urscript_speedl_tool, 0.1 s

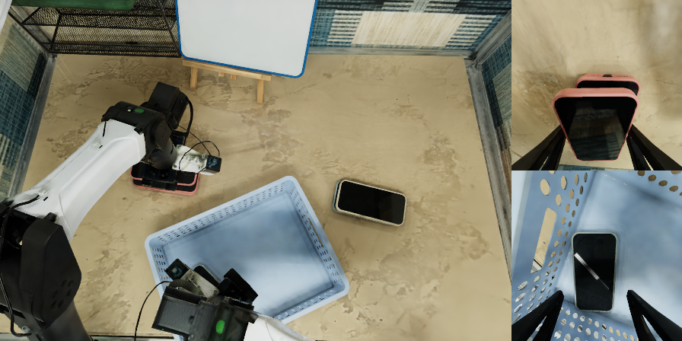R -83 699 -34, -20 97 12, 68 5 74, 90. L -194 709 252, -6 100 7, -14 6 -99, 74. Camera 756, -1 95 32, 100 1 0

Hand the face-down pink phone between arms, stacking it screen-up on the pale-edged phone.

speedl(in_tool([0.000, 0.000, 0.009, 0.00, 0.00, 0.00]), a=5) # right
rq_move(13) # right
speedl(in_tool([0.002, 0.001, 0.005, 0.00, 0.00, 0.00]), a=5) # left
rq_move(59) # left
